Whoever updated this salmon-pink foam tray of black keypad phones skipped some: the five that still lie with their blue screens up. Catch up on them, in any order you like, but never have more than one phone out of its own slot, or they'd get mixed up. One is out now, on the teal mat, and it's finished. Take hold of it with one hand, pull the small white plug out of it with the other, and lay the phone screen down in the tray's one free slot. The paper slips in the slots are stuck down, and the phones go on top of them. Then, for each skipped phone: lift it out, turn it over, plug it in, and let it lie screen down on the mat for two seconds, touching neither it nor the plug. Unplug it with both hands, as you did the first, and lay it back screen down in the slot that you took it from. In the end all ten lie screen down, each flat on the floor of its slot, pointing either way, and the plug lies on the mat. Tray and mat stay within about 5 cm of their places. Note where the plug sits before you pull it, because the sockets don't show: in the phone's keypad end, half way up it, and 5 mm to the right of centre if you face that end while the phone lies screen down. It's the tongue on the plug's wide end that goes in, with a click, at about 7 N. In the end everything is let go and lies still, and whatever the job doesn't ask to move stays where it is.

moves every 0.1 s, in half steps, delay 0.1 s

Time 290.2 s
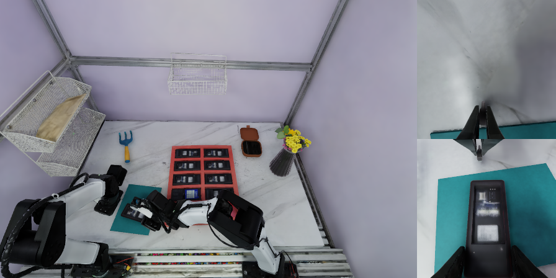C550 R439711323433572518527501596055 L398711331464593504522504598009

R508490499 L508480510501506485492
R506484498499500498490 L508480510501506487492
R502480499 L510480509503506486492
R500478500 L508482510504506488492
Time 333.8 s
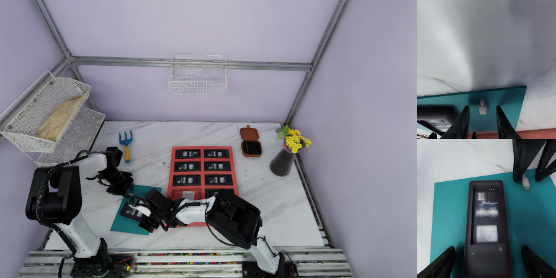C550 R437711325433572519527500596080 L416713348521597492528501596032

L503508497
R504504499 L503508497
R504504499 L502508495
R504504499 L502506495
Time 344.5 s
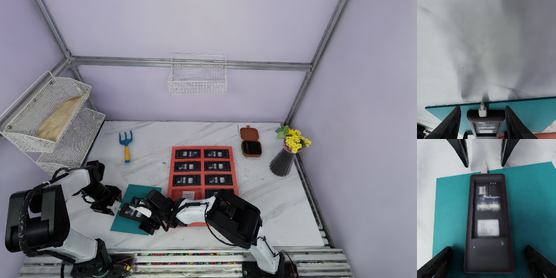C550 R438712323433573516526502597088 L406712331518598494526501597054

R501476504 L481500507515498550500
R500476504 L476502509515494552500
R500482504 L476504509515492552500
R499492503 L476502511515492550500
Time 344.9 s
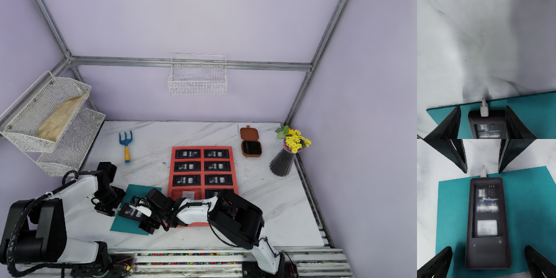C550 R438710324433572517526501597088 L407712330497600499529502596054

L482502513513492540500
L487502511512492532500
L487500511510492522500
R497506499 L492502507508494514477
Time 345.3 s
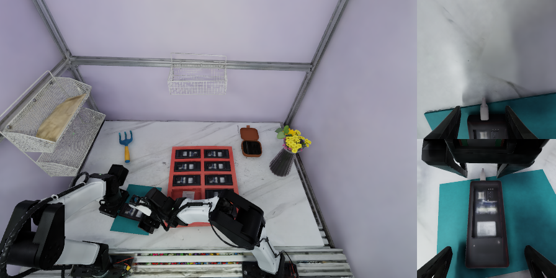C550 R438709324433572518526501596088 L407712330480598503528503596054

R496510500 L497502508506494511477
R496512500 L498504507505496509488
R494514500500500500492 L496502506505498507500
R492518501500498500493 L491502505502498506500
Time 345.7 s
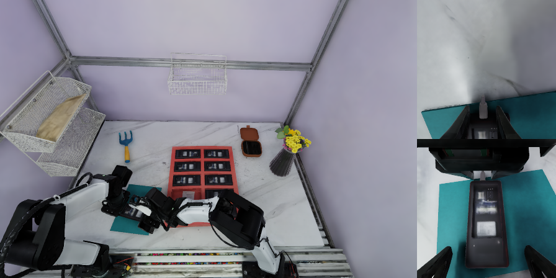C550 R438709324433572518526500596087 L408712330477597505526502596032

R492518501500498500495 L491502505502498506500
R492518501 L492502507502498506500
R494518500 L492502507502500506500
R492518501 L493502505
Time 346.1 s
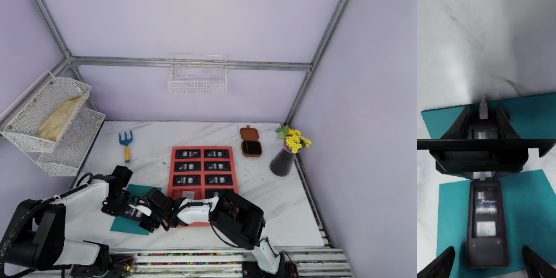C550 R438709324433572518526500596081 L408712330476597505525501597032

R492518501 L495502504
R494518500 L496502501
R494518500
R496514500
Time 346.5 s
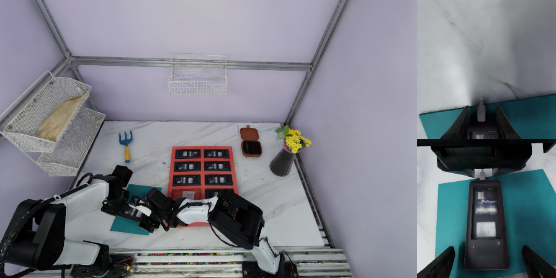C550 R438710324433572518526500596081 L407712331475597506525500597032

R496506500
R494496500
R494494500
R496494500
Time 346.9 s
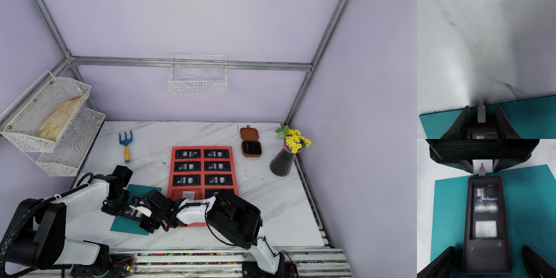C550 R438712324433572518526501596081 L407713331475597506525501597032

R497496499
hold
hold
R500498500500500500460 L500500500500500500468
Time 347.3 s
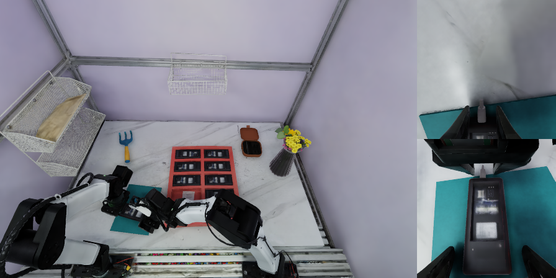C550 R437711324432572518526501597081 L407713331475597506525501597032

R500498500500500500460 L500502500500500500468
R500500500500500500479 L500500500500500500488
R500500500500500500487 L502502499500500500492
R500500500500500500487 L502500499500500500492
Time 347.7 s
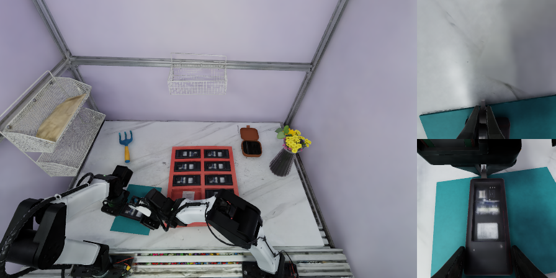C550 R437711324432572518526501597055 L407713331474596506526501597009

R500500500500500500487 L500500500500500500492
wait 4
L492500501501498504492
L481500501501498508492
R511512496498502494490 L463498503502496516492
R523524493495502487490 L446496505503494525492
R533536492493502481490 L427494506504492533492
R544548488491504476490 L413490507505492541492
R544546488492504478490 L442490505502496529492
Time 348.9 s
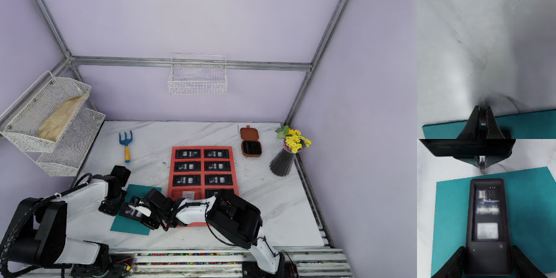C550 R437711324433572517526501597055 L401713331466594505523503597009

R544546488492504478490 L466490506503500518492
R534532489493502481490 L486488508501502502492
R527520492494502485490 L495484508501504491492
R521512494496502489490 L501482508501504485492
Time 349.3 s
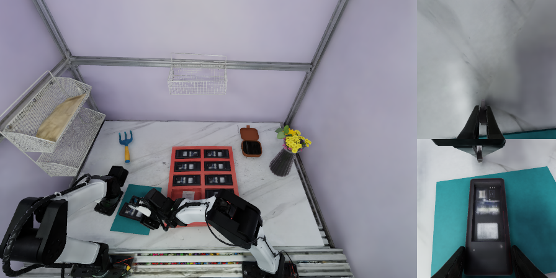C550 R437711324433572517526501597055 L396712331459591505522504597009

R521512494496502489490 L506480511501504485492
R518504496497502493490 L511478513503504484492
R514500497498502494490 L511478513503504484492
R509494496 L511478511503504484492
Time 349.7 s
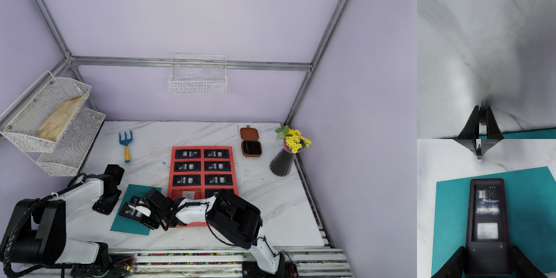C550 R437711324433572517526501597055 L396711331464593504523505597009

R507490497499502498490 L511478511503504484492
R504484499 L511476513504504483492
R502480499501502502490 L511476513504502483492
R500478500 L511478511503502486492
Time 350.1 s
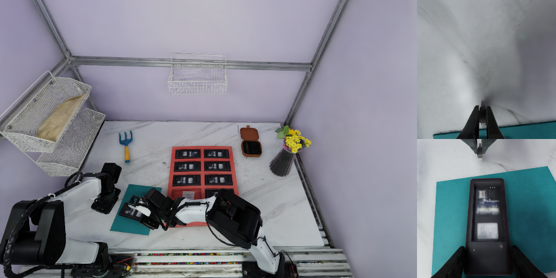C550 R437711324433573517526501597055 L397710332469595504525504597009

R500478500 L509480512504502488492
R500478500 L508482510505502492492
R500478500 L505484509504500494492
R500478500 L506484511504500494492
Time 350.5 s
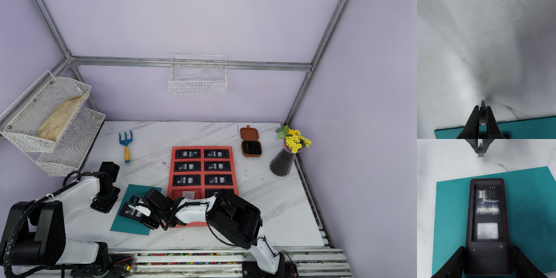C550 R437711324433573517526501597055 L397710332473596503525504597009

R500480500 L504484511505500496492
R500480500 L504484509505500496492
R498482501 L502490506
R498488501 L500496500
